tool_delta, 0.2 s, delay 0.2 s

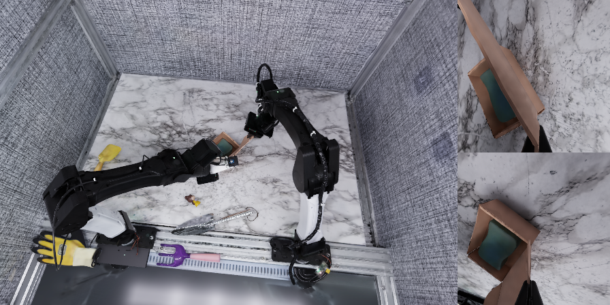R 92 795 485, -36 93 3, 90 35 -24, 1. L -34 791 353, 40 83 39, 19 35 -92, 1. Camera 915, 1 89 46, 100 -2 0

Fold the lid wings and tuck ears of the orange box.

R501499500498503460499 L500508502478497538499
